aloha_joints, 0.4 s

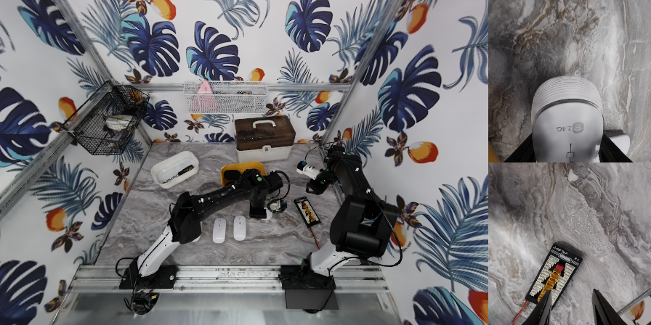R joints -16 97 79 -66 -13 -61, 329 -364 134, 17 18 -97, 71 -70 -1, 40. L joints -60 140 131 -76 4 35, 240 -126 79, -2 -10 -99, -100 8 1, 58. Camera -56 -62 796, 63 0 -78, 0 -100 0
[-1.054, 2.443, 2.288, -1.333, 0.064, 0.607, 0.63, -0.283, 1.691, 1.387, -1.145, -0.229, -1.072, 0.43]

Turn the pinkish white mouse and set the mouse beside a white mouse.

[-1.081, 2.381, 2.259, -1.348, 0.168, 1.631, 0.20, -0.283, 1.691, 1.387, -1.145, -0.229, -1.072, 0.44]
